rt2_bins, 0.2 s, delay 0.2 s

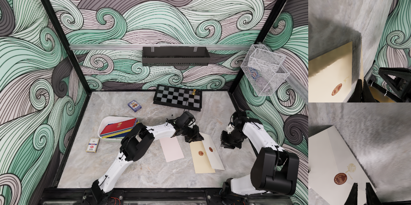R 239 -337 79, 5 12 -99, -39 -91 -13, 14. L 291 -230 59, -13 -83 -54, 11 -55 83, 1. Camera -128 53 884, 65 0 -76, -1 -100 0

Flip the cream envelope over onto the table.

0 120 144 133 118 118 142 193 128 147 139 146 126 135 255
